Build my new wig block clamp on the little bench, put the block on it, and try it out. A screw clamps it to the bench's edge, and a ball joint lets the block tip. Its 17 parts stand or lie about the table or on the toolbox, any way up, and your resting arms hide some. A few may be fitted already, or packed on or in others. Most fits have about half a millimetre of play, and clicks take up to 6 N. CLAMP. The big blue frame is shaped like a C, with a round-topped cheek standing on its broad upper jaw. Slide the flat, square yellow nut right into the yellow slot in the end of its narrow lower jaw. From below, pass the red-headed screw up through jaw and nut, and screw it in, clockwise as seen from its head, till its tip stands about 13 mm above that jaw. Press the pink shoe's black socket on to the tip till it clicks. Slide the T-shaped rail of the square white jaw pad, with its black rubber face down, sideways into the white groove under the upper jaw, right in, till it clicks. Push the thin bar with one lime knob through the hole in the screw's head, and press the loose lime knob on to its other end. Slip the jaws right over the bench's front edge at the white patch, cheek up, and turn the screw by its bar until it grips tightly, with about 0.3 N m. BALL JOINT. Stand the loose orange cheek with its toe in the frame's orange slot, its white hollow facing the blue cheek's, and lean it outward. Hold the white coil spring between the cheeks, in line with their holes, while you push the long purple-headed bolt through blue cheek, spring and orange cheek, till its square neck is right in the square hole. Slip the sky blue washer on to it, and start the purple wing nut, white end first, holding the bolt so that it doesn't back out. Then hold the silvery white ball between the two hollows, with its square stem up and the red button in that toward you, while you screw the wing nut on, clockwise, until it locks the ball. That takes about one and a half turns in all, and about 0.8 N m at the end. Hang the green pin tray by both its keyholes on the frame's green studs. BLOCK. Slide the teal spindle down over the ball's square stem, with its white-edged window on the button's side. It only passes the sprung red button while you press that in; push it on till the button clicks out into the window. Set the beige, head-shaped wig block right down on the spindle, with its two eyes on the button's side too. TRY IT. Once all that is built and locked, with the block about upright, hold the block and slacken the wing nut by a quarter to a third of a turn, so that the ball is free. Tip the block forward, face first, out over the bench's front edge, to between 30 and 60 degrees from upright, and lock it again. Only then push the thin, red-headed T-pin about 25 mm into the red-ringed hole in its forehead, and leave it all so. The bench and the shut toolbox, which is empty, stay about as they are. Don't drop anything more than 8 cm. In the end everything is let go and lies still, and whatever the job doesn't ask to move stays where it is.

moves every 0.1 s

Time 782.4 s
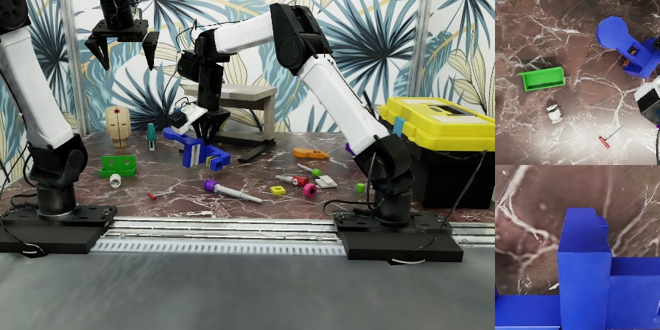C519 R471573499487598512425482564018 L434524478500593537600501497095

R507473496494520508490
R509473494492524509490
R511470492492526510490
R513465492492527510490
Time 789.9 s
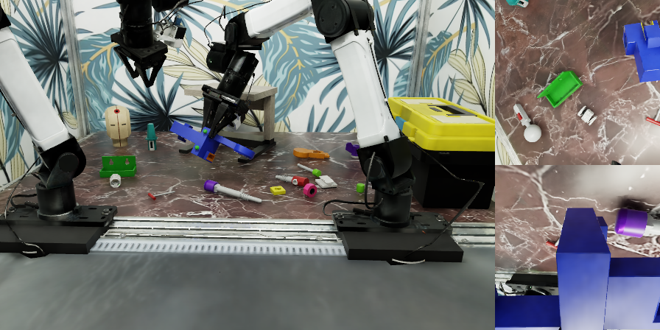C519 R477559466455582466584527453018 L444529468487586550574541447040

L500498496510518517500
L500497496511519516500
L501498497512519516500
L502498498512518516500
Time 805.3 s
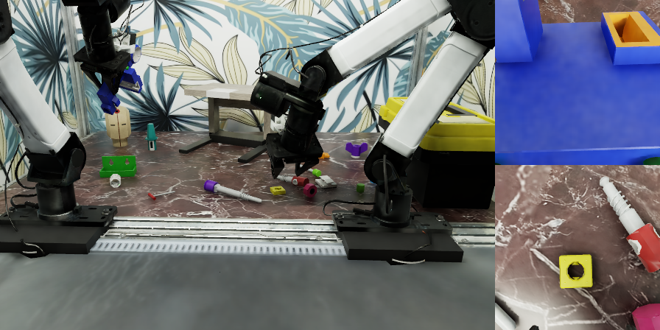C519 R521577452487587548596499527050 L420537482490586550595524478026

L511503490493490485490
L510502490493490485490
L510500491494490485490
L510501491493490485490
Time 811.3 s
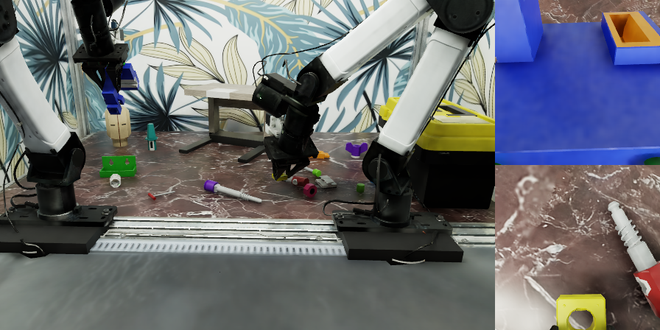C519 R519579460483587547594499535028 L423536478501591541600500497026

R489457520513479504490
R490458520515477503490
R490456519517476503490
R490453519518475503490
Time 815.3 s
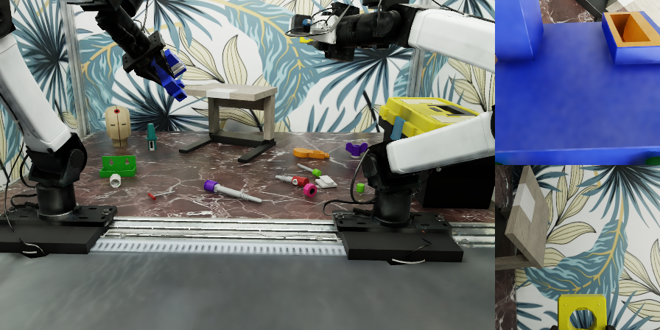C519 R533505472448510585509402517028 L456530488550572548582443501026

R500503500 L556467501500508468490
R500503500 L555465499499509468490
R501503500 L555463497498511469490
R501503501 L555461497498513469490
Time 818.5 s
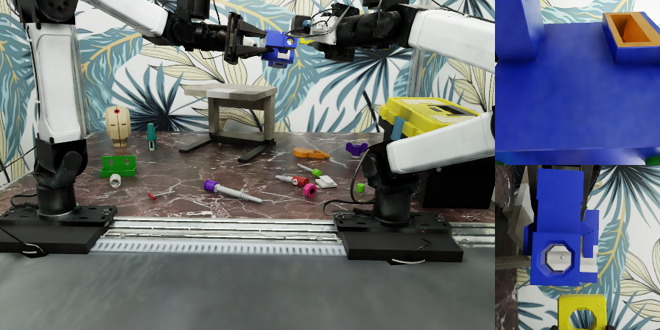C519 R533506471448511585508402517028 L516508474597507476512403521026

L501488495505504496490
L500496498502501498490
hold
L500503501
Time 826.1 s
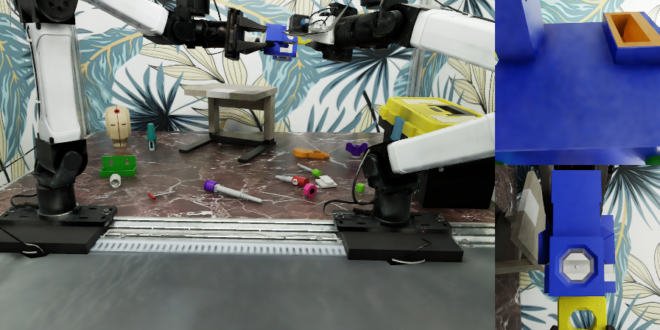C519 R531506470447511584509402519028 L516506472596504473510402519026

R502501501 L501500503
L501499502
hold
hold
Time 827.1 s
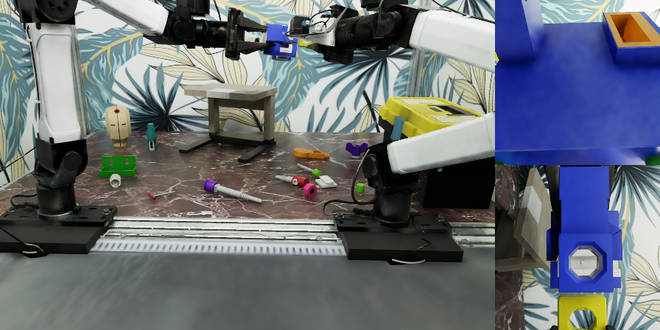C519 R532507471447512584509402520028 L516506473597505474510402519026

R491498499499497504490
R492497500500497503490
R495497502500499503490
R495497503500499503490
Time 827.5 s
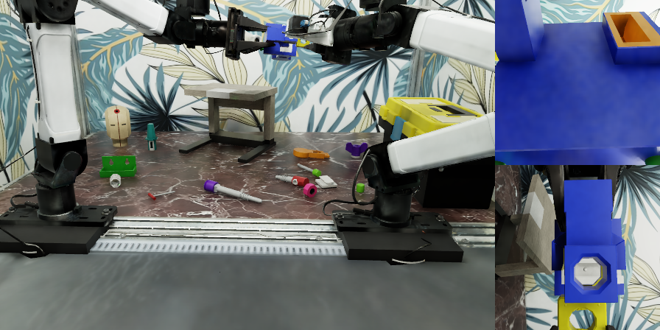C519 R531507470446512583509403521028 L516506473597505474510402518026

R496498502
R496498501500499503490
R496498500
R496499499
R496498499
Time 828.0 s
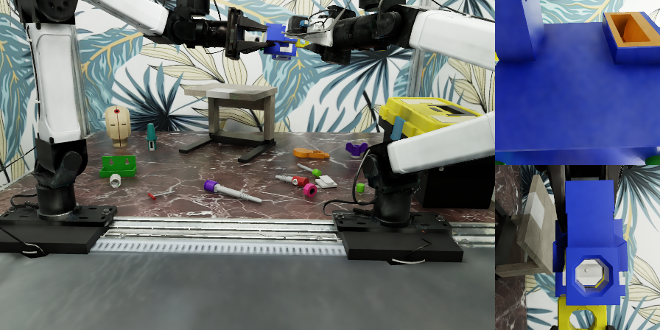C519 R530507470446513583509403521028 L516506473597505474510402518026

R496497499
R497495500501499503490
R498493501501500503490
R498493502501500503490
R498494503501500503490
R497495502501499503490
R495496502501499503490
R495497500501499503490
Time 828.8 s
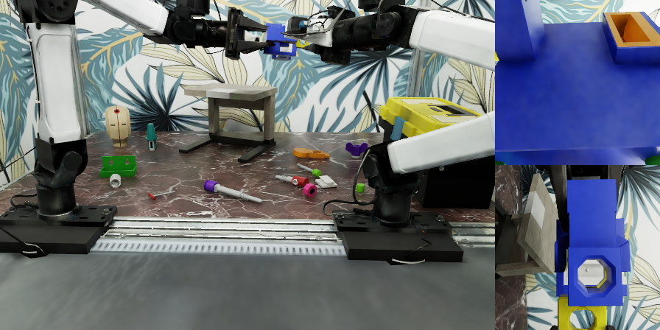C519 R530507471446513583509403521028 L516506473597505474510402518026

R496498500
R495498499500499503490
R495497497500498503490
R496494498500498503490
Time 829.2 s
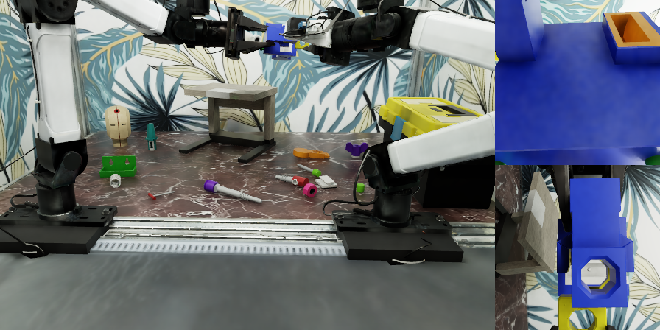C519 R530508471447513584509403521028 L516506473597505474510402518026

R498493499500499503490
R498492501501499503490
R497491502501499503490
R494491502501499503490
R492491502501500503490
R491490501502500504490
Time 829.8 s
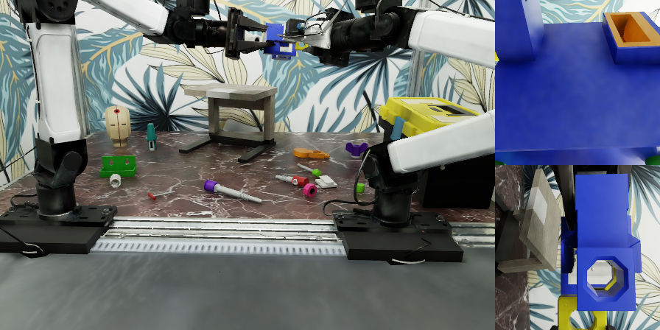C519 R530509471448514584509403522028 L516506473597505474509402518026

R489488500502500504490
R487488499502498504490
R484487499502497505490
R481488497502495505490
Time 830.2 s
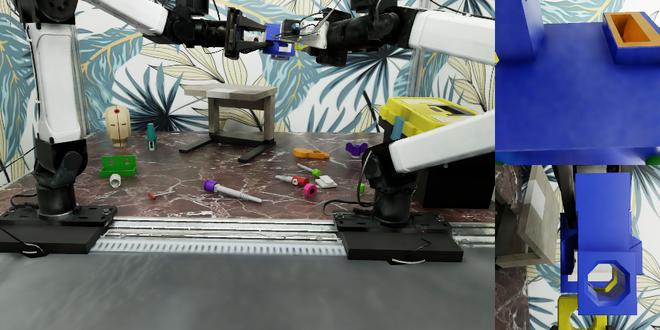C519 R530509472453515587509403521028 L516506474597505475509402518026

R479488496502494505490 L501501498
R475487493502491505490 L501501497
R471485491502488505490 L501501497
R468484488502485505490 L502501496
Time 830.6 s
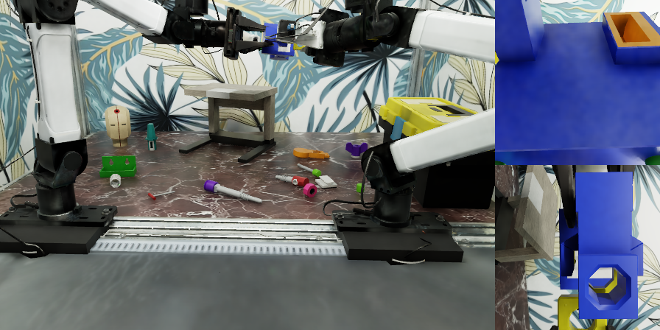C519 R529509473456515589509403521028 L515506474597505476509402518026

R465483486502482506490 L502501496
R465483485502481506490 L503501495
R466483485502481506490 L503500495
R466483485503481506490 L503501495
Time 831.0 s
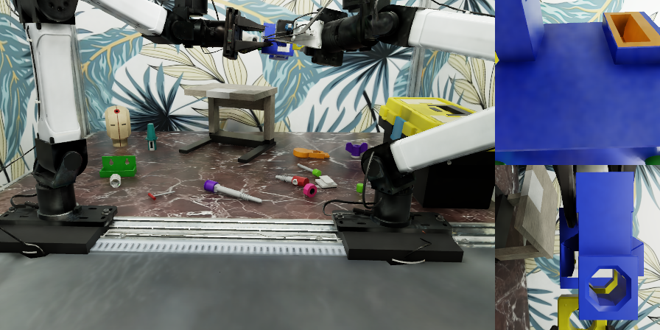C519 R529509473457515589509403521028 L515506475597505475509402518026

R466484485503481506490 L503501495
R467483485502480507490 L503500495
R470485487502481507490 L504500495
R472486489502482507490 L504501495
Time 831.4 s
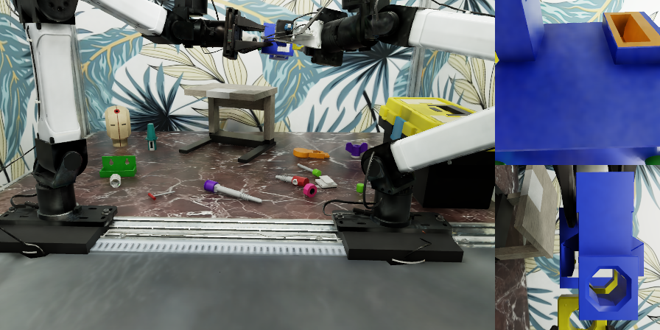C519 R529509473458515589509403521028 L515506475597505475509402518026

R474487490502483507490 L504501495
R477487491502484506490 L504501495
R479488492502486506490 L503500495
R481489493502487506490 L503501495
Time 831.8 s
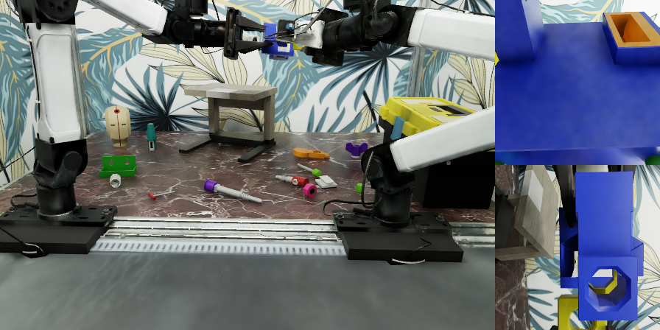C519 R529509473457515589509403521028 L515506475597505476509402518026

R480489492502487506490 L502501495
R479489492502486506490 L502501495
R478489491502486506490 L501501495
R478489491502486506490 L500501495
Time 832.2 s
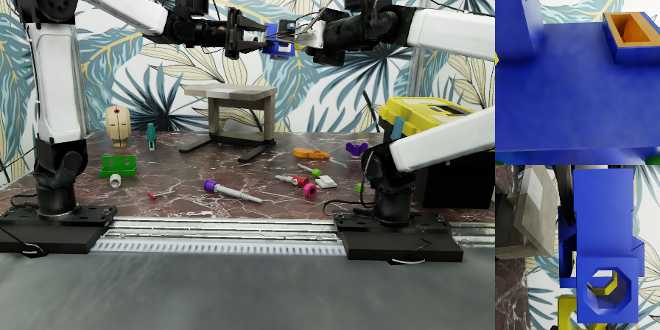C519 R530509474458515589509403521028 L516506475597505477509402518026

R477489490502486506490 L500500496
R477489490502486506490 L499501497
R477489490502486506490 L499501498
R477489490502486506490 L499501498
R477489490502486506490 L499501498
R477489490502486506490 L499501498
R477489490502486506490 L499501498
R477489490502486506490 L499501498
R477489490502486506490 L499501498
R477489490502486506490 L499500498
R477489490502486506490 L499500498
R500500500500500500490 L499501498
L499501498
hold
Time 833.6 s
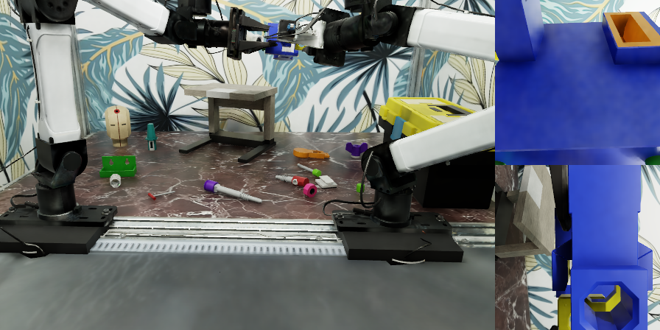C519 R530509474458515590509403521028 L517506472596505474510402518026

R497499499 L496501505
R497499499 L494501511
R497499499 L494501512500497500490
R497499499 L496501508
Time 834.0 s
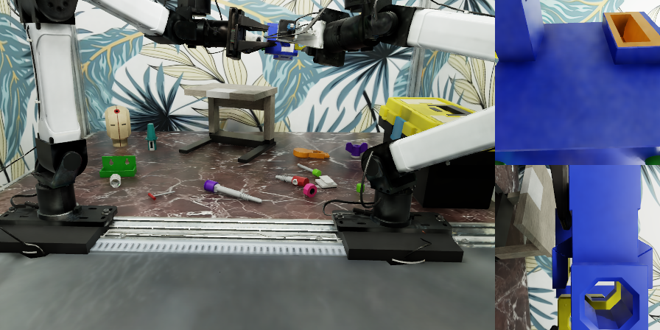C519 R530509474458515589509403521028 L516506472596504474510402518026

R498499499 L499501504
hold
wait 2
R501500499500498500490
R503501498500497500490
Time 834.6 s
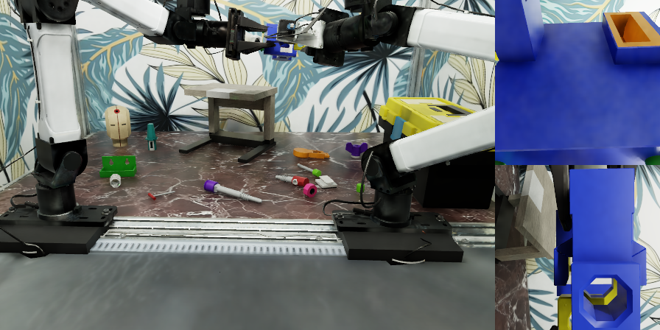C519 R530509473456515589509403521028 L516506473596505474510402518026

R506502498500497500490
R509502498
R508504498
R507506498
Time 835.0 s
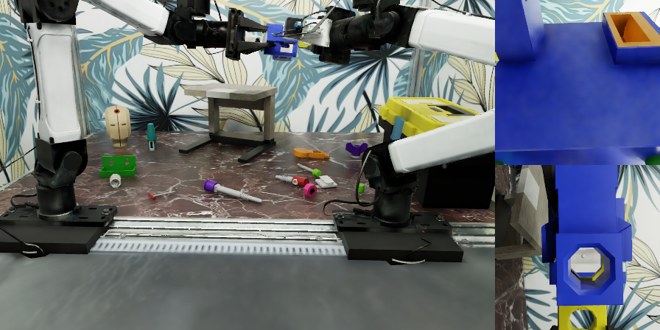C519 R533508473456514589510403520028 L516506473596505474510402518026

R508507498
R508507499
R506507499498499499490
R505507499498499499490
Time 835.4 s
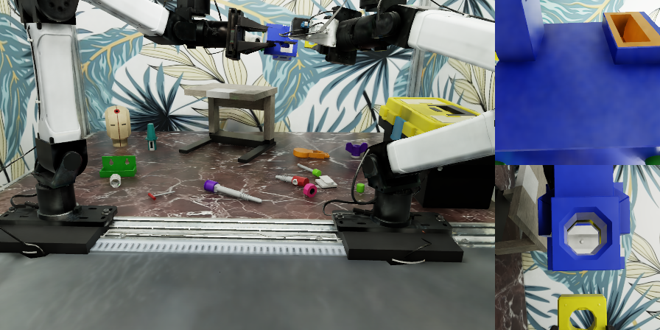C519 R536508474456514589510403520028 L516506473596504474510402518026

R505507499499500499490
R508506500
R506506499
R503505499
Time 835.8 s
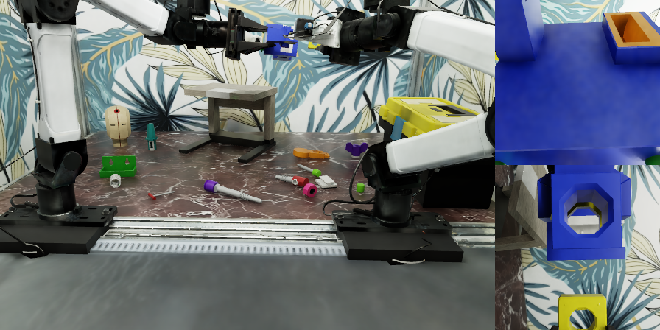C519 R538508474457513589510402520028 L516506473596504474510402518026

R500505499
R500506499
R501506500
R501506500
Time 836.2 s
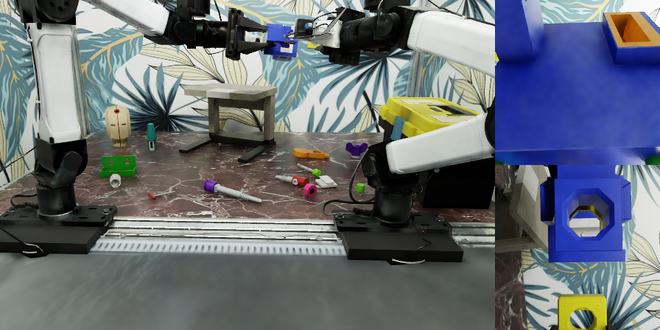C519 R537508474456514589510402520028 L516506473596504474510402518026

R501505500
R501503500
R501502500
hold
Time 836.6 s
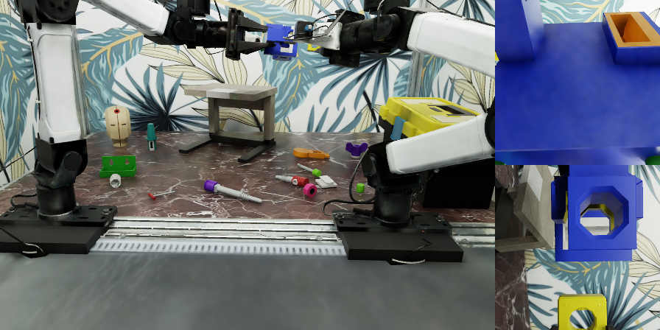C519 R537509473456515588509403521028 L516506473596504474510402518026

hold
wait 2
R496497497500498500490
R492495495501496501490
R489493494501494501490
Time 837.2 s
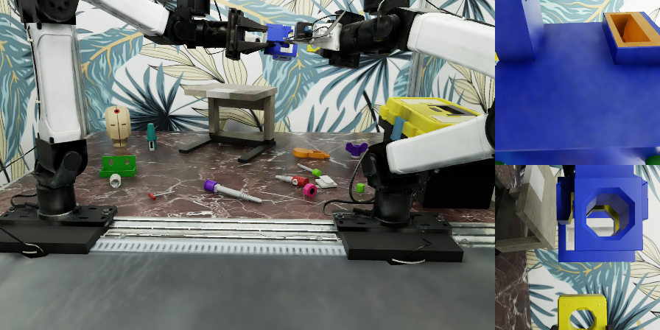C519 R537510473456515588509403521028 L516506473596504474509402518026

R489492493502493502490
R489490493502493502490
R489489493502493502490
R488488492502493502490
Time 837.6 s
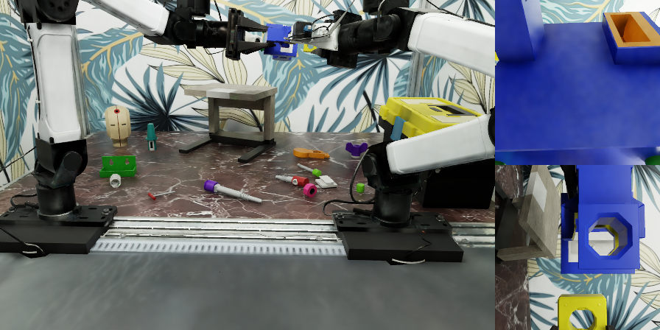C519 R535510472451515586509403522028 L516506473596504474509402518026

R488486492503493503490
R490486493503494503490
R494486495503496503490
R495487496503497502490
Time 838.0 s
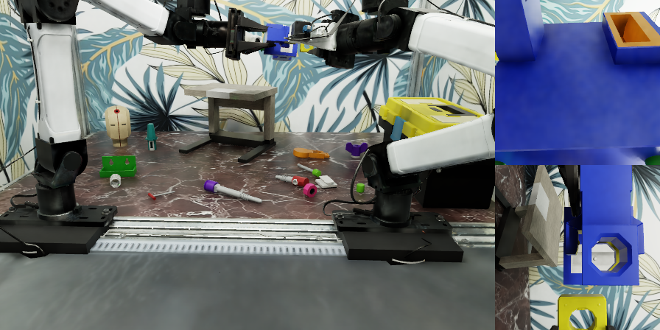C519 R533510471448515584508403522028 L516506473596504474509402518026

R496486496503498502490
R496487496503498502490
R497487497503498502490
R499488498503499502490
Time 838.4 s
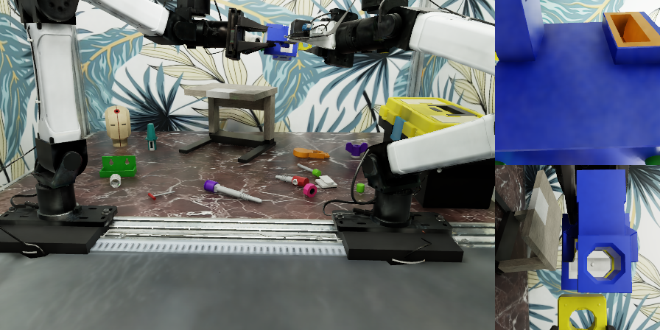C519 R532508470446514583508403521028 L516506473596504474509402518026

R500490499502500502490
R500493499
R499496500
R499498500
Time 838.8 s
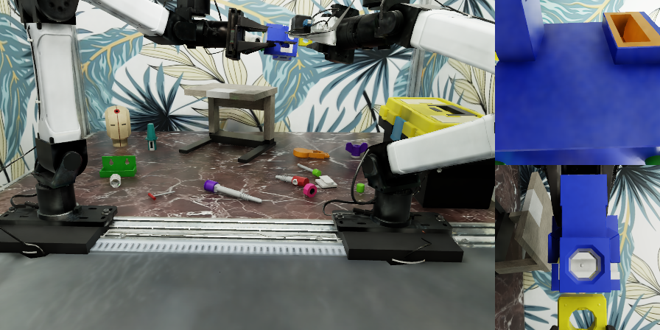C519 R532506470446512583509402520028 L516506473596504474509402518026

hold
hold
hold
hold
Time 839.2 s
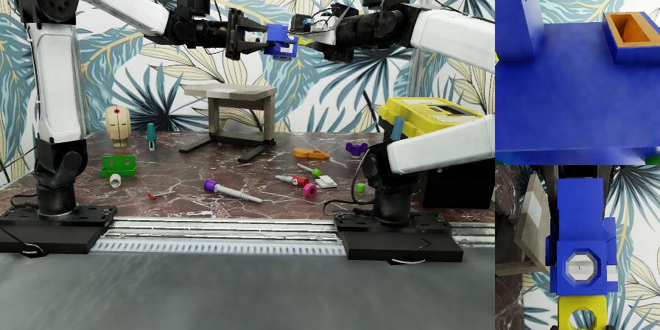C519 R531506470446512583509402520028 L516506473596504474509402518026

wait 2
R499500501501500500490
R498499502
R497500502
R496502501
R496503502
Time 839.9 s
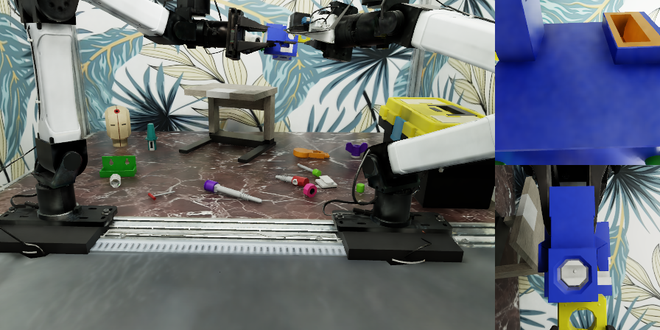C519 R531505469446510583510402518028 L516506473596504474509402518026

R497503503
R498503504
R499504504
R498504502
